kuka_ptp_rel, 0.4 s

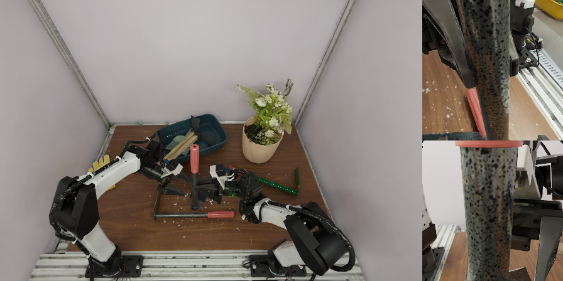R joints 32 80 26 62 -54 14, 214 -11 235, 6 99 8, 99 -5 -13, 22. L joints -23 99 73 -62 72 82, 224 35 200, -36 -88 -31, -93 35 9, 56. Camera -127 -70 883, 65 1 -76, 0 -100 -1

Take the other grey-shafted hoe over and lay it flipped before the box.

R: PTP_REL {A1 -0.10, A2 -0.08, A3 0.12, A4 -0.64, A5 -0.01, A6 -0.21}
R: GRIP(0.0)
L: PTP_REL {A1 -2.80, A2 -2.49, A3 -4.22, A4 13.06, A5 -0.99, A6 -11.79}
L: GRIP(57.3)
